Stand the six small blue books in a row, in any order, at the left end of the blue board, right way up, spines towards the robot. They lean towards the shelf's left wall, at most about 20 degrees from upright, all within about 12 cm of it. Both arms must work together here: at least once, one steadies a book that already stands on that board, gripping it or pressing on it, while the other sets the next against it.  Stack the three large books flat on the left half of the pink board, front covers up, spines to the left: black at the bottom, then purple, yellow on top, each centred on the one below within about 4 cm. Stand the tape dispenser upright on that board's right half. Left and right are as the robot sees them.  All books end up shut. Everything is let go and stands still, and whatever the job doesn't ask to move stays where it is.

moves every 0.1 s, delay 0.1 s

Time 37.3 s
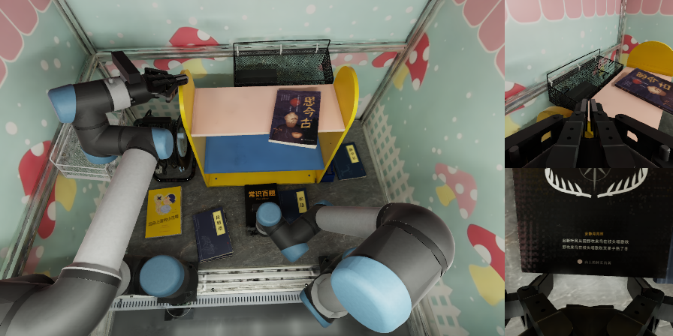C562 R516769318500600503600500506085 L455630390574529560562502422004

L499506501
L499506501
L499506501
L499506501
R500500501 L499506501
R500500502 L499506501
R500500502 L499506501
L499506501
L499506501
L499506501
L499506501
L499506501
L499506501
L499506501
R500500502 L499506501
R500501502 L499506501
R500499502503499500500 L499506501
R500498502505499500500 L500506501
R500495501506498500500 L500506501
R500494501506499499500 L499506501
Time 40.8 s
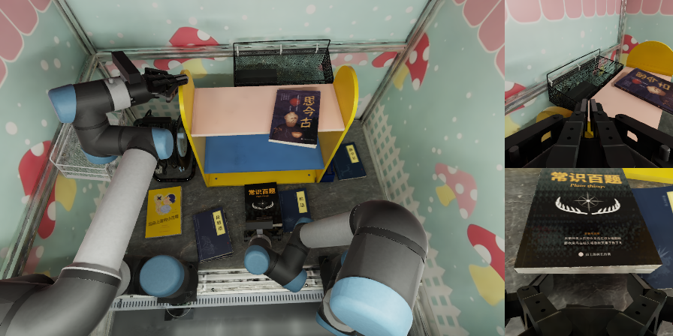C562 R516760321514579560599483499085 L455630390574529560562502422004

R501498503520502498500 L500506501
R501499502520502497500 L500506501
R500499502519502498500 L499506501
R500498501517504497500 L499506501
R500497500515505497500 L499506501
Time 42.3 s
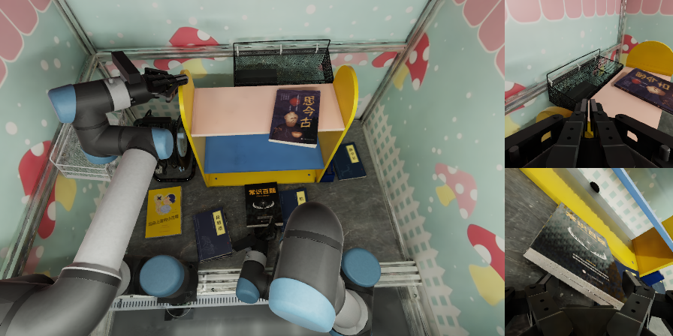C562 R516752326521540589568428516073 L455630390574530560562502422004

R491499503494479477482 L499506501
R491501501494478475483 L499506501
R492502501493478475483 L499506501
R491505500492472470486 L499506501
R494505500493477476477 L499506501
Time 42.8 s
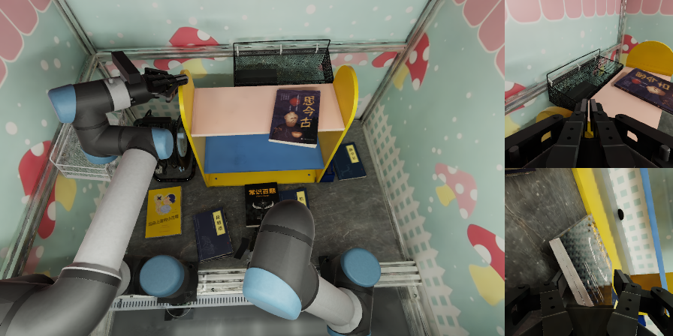C562 R511752327504543590522412542041 L455630390574530560562502422004

R496505499495480479490 L499506501
R498504498497489488460 L499506501
R500505496499495495468 L499506501
R501500497500500500469 L499506501
R501495499500500500484 L499506501
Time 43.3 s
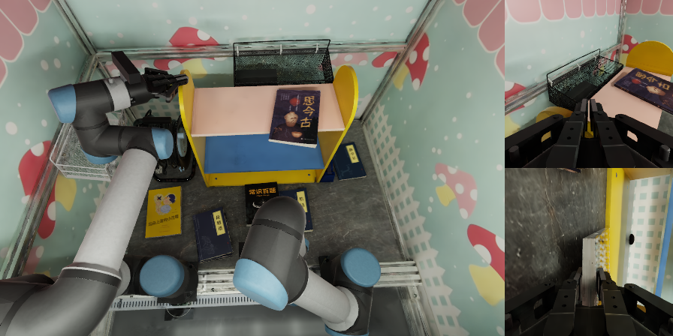C562 R510754326496546589498411546016 L455630390574530560562502422004

R500485503499500500484 L499506501
R500479504499500500485 L499506501
R500474506 L499506501
R500474506 L499506501
R500483504500500500487 L499506501
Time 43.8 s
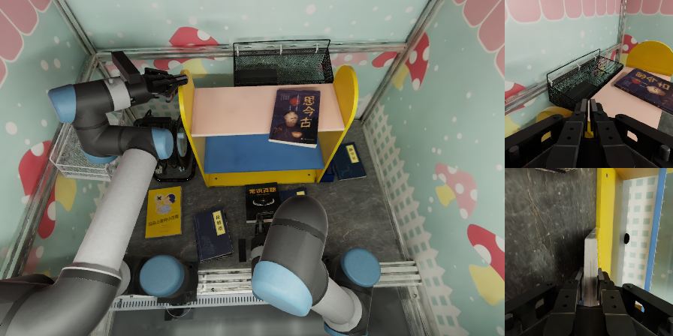C562 R510745329497547588498412547012 L455630390574530560562502422004

R501492501500500500488 L499506501
R501499499500500500489 L499506501
R501499499500500500489 L499506501
L499506501
L499506501
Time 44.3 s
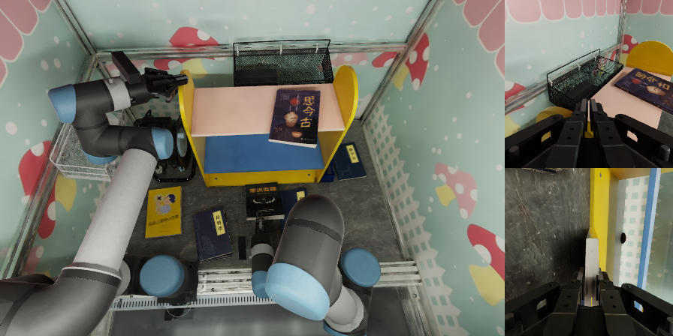C562 R510744329497547588498412547011 L455630390574530560562502422004

L499506501
L499506501
L499506501
L499506501
R497493497501500500490 L499506501
R493486494502500500490 L499506501
R485467486506500500490 L499506501
R480453480508500500490 L499506501
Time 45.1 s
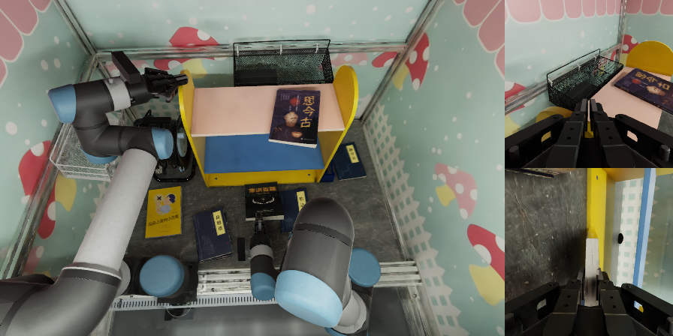C562 R508739327497545589497411545011 L455630390574530560562502422004

R475438477510500501490 L499506501
R475434479510500501490 L499506501
R476429485510499501490 L499506501
R478426489510499500490 L499506501
R479422494510500501490 L499506501
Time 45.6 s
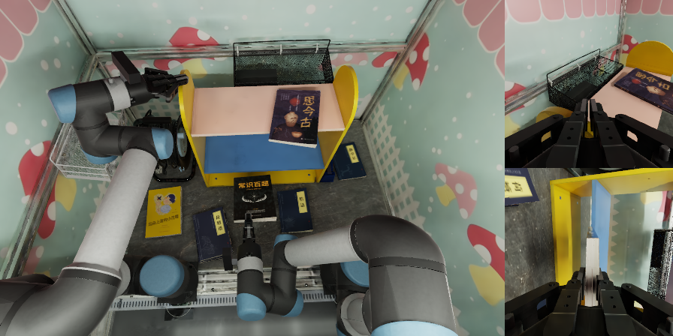C562 R498709318496530595498405530011 L455630390574530560562502422004

R479420496510500501490 L499506501
R480418498510500501490 L499506501
R480418498509500500490 L499506501
R482423502509500500490 L499506501
R482428506509500500490 L499506501
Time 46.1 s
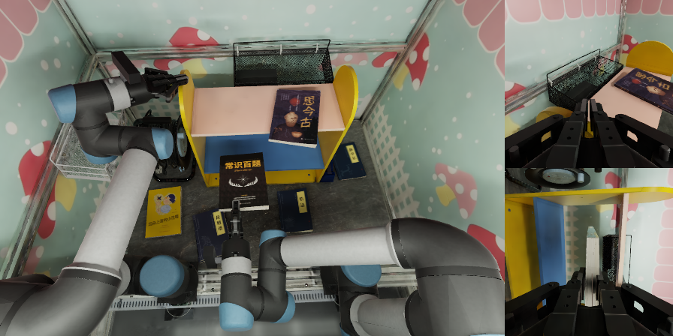C562 R490677316496517598499401517011 L455630390574530560562502422004

R486444518508500499490 L499506501
R487456527507501499490 L499506501
R492476543505500499490 L499506501
R493487551505500500490 L499506501
R497502563503500499490 L499506501
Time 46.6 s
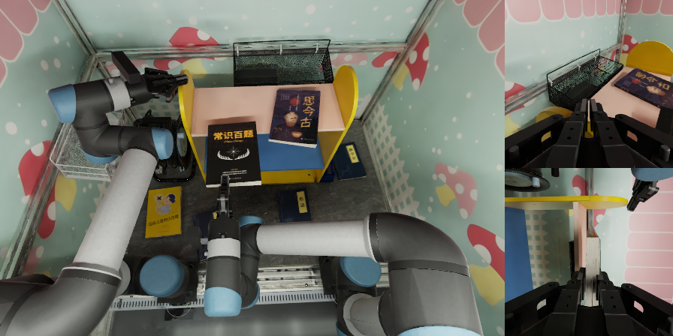C562 R484655330496506600500400506011 L455630390574530560562502422004

R497509568503501499490 L499506501
R499514570 L499506501
R498513569503500500490 L499506501
R499514555 L499506501
R499514544502500499490 L499506501
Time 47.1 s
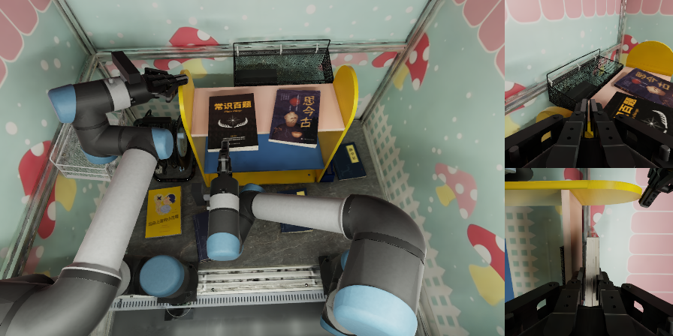C562 R483659356496502600500400502011 L455630390574530560562502422004

R499514523 L499506501
R499513513501500499490 L499506501
R498511503 L499506501
R499509502 L499506501
R499506501 L499506501
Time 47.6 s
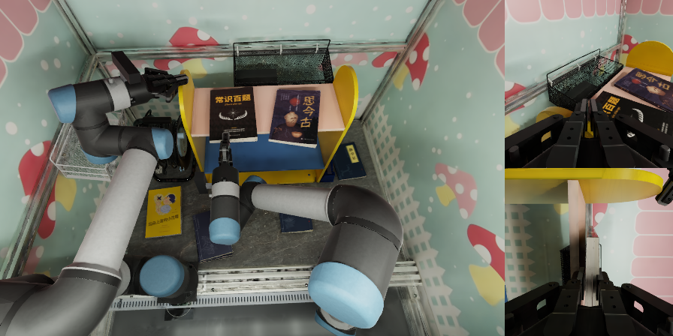C562 R482663365496500600500400500011 L455630390574530560562502422004

R499504502 L499506501
R499503502 L499506501
R499503501 L499506501
R499502501 L499506501
L499506501
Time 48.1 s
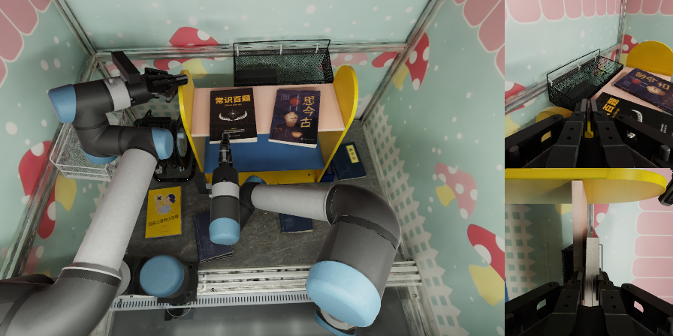C562 R482664365496500600500400500011 L455630390574530560562502422004

L499506501
L499506501
L499506501
R500500500501500500519 L499506501
R500501500501500500519 L499506501
R500501496501500500519 L499506501
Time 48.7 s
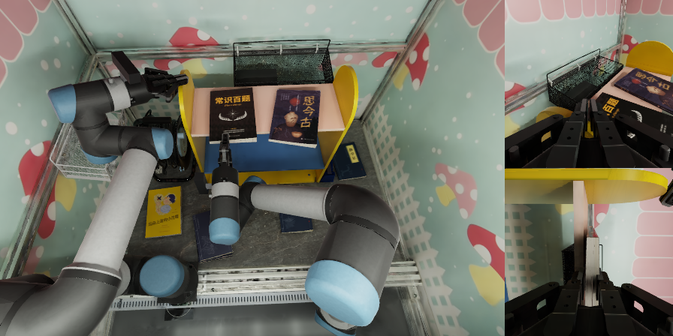C562 R482664365496500600499400500016 L455630390574530560562502422004

R500502493500500500509 L499506501
R501500483 L499506501
R502498475 L499506501
R508491477 L499506501
R514486486 L499506501
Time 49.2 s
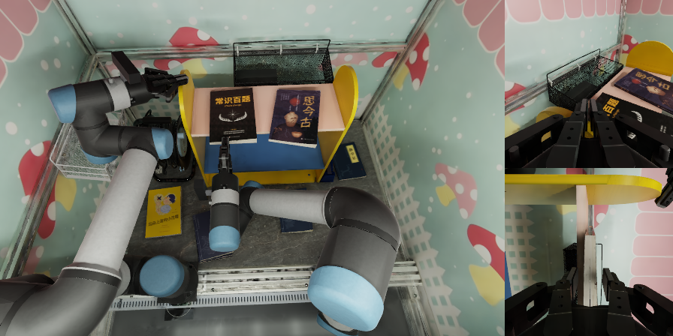C562 R483664358496499600499400499030 L455630390574530560562502422004

R515486501 L499506501
R511489509 L499506501
R506494518 L499506501
R504496520 L499506501
R502498520 L499506501
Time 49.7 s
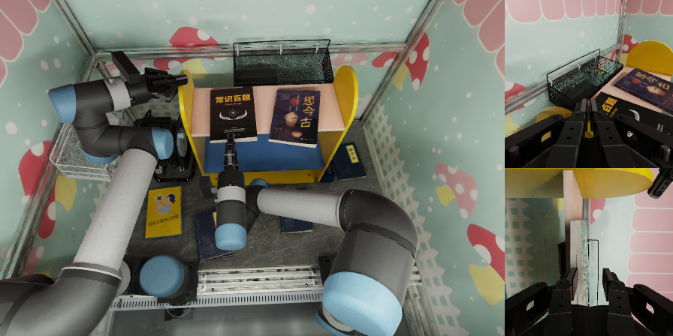C562 R487660362496499600499400499030 L455630390574530560562502422004

R501499518 L499506501
R500500513 L499506501
R500500509 L499506501
R500500504 L499506501
R500500502 L499506501
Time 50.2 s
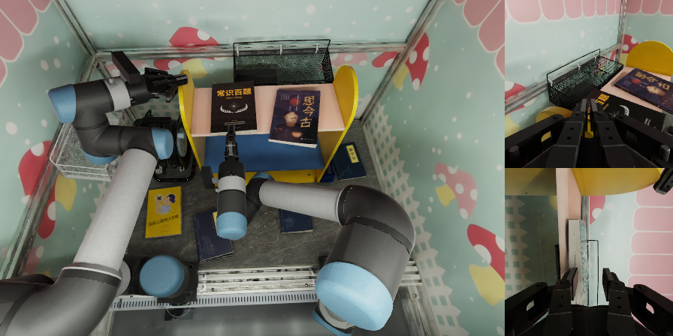C562 R487660368496499600499400499030 L455630390574530560562502422004

L499506501
L499506501
L499506501
L499506501
L499506501
L499506501
R501500494 L499506501
R501500488 L499506501
R503500472 L499506501
R505499460 L499506501
R517500458500502500512 L499506501
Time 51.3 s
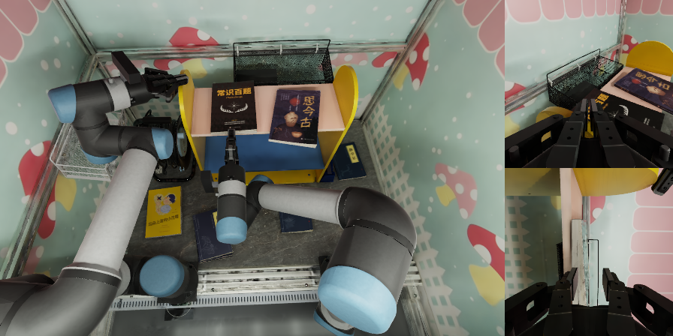C562 R487661362496499600499400499030 L455630390574530560562502422004

R527501465500504500512 L499506501
R544503478500507501512 L499506501
R553504486500509501500 L499506501
R561504493500510500500 L499506501
R561504494500510500500 L499506501
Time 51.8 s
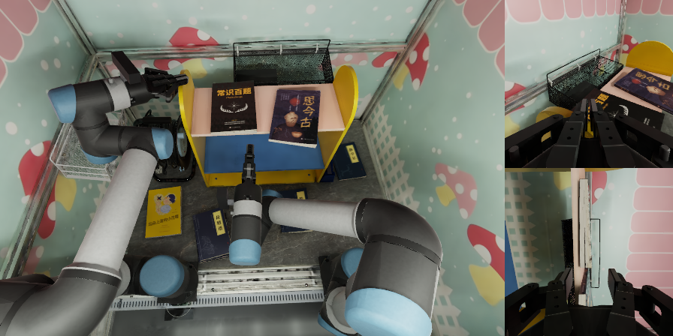C562 R506663351507500600499400500042 L455630390574530560562502422004

R556504494501509500500 L499506501
R550504495501508501500 L499506501
R535503496500506500500 L499506501
R524501497500504500500 L499506501
R511500498 L499506501
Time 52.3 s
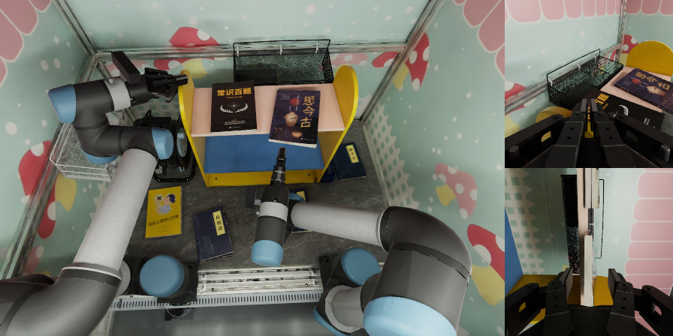C562 R525665350518500598499400500042 L455630390574530560562502422004

R506499499 L499506501
R502499499 L499506501
R501499499 L499506501
R501499499 L499506501
R501499499 L499506501
L499506501
L499506501
L499506501
R501500502 L499506501
R502500505 L499506501
R503500513 L499506501
R504500519 L499506501
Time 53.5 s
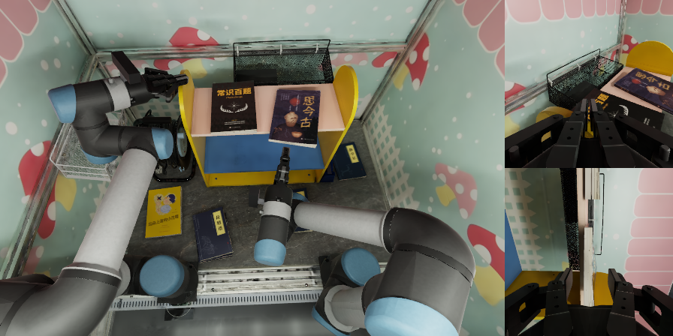C562 R527664352519499598499400499042 L455630390574530560562502422004

R505500524 L499506501
R506500524 L499506501
R506501522 L499506501
R505501520 L499506501
R503501514 L499506501
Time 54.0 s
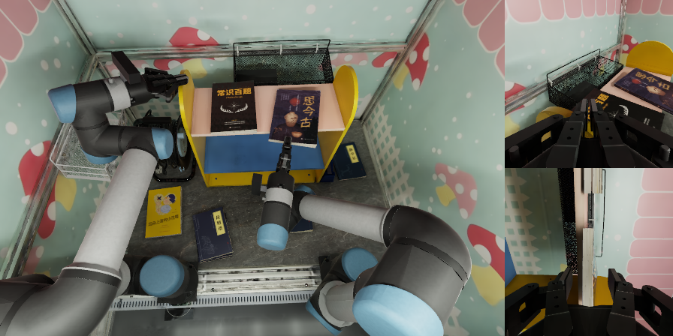C562 R529664362519499598499400499042 L455630390574530560562502422004

R502500510 L499506501
R501501506500500500486 L499506501
R501501506500500500486 L499506501
R500500504500500500473 L499506501
R500500503499500500487 L499506501
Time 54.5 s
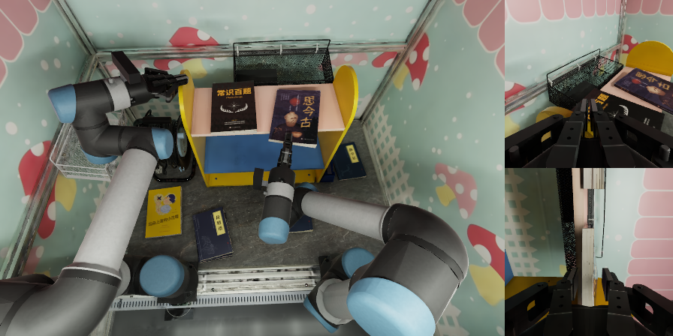C562 R530664365519499598499400499028 L455630390574530560562502422004

R499500502499500500473 L499506501
R500499501500500501485 L499506501
R500498501501500500485 L499506501
R500497501501500500489 L499506501
R499493501501500500489 L499506501
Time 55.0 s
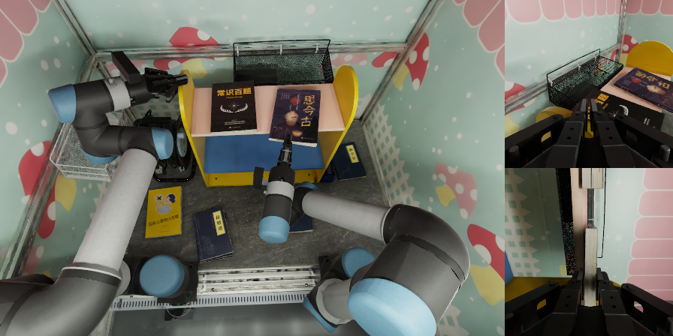C562 R530664365519499598499400499011 L455630390574530560562502422004

R499488501501500500489 L499506501
R500490500 L499506501
R500495500 L499506501
L499506501
L499506501
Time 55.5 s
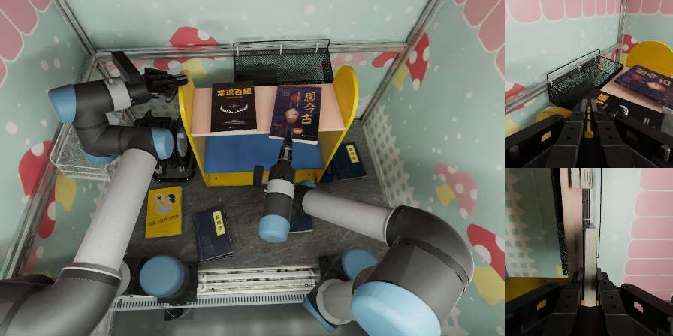C562 R530661365519498598499400498011 L455630390574530560562502422004

L499506501
L499506501
L499506501
L499506501
R498493500 L499506501
R497487500 L499506501
R489479500 L499506501
R483476500500498500490 L499506501
R465482500500495500490 L499506501
R453492501499493500490 L499506501
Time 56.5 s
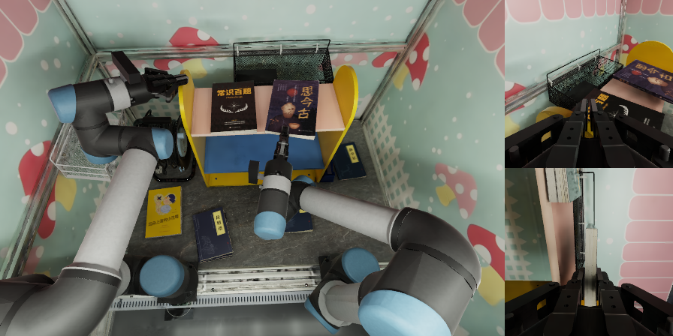C562 R524653365516498599499400498011 L455630390574530560562502422004

R441501501499492500490 L499506501
R440504502499491500490 L499506501
R439505501499491500490 L499506501
R439505502499491500490 L499506501
R446506501499492500490 L499506501
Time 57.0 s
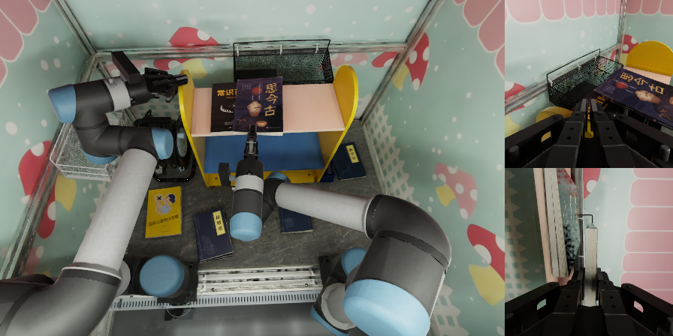C562 R497654365503500600499400500011 L455630390574530560562502422004

R453508501500493500490 L499506501
R469512501500495500490 L499506501
R479514501 L499506501
R492515501 L499506501
R496514500 L499506501
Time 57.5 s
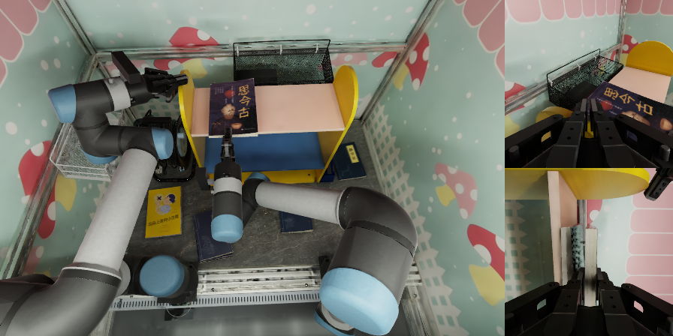C562 R484658365496500600500400500011 L455630390574530560562502422004

R499511500 L499506501
R499508500 L499506501
R499505501 L499506501
R500504500 L499506501
R500503500 L499506501
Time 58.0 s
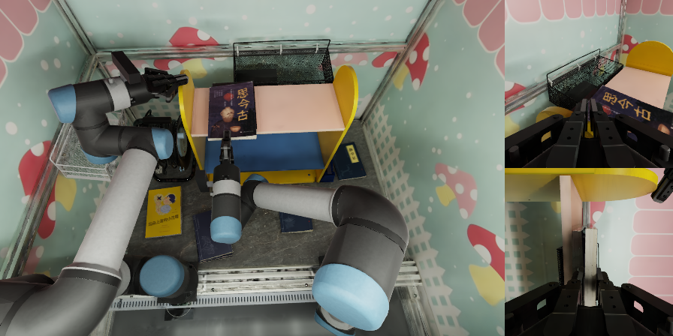C562 R484661365496499600500400499011 L455630390574530560562502422004

R500502500 L499506501
L499506501
L499506501
L499506501
L499506501
R500502500500500500519 L499506501
R500502500500500500519 L499506501
R500502497500500500519 L499506501
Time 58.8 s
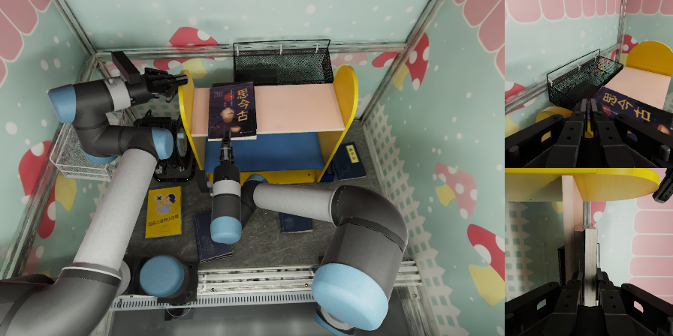C562 R484662365496500600500400500021 L455630390574530560562502422004

R500502494500500500509 L499506501
R500500483 L499506501
R500498475 L499506501
R505491477 L499506501
R511486487 L499506501
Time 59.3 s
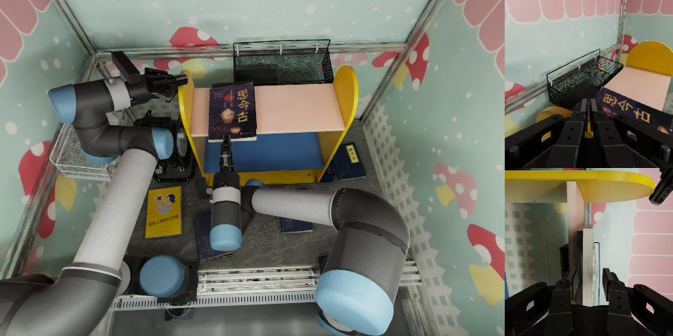C562 R484662359496500600499400500030 L455630390574530560562502422004

R512485502 L499506501
R509489510 L499506501
R504495518 L499506501
R503497520 L499506501
R501498520 L499506501
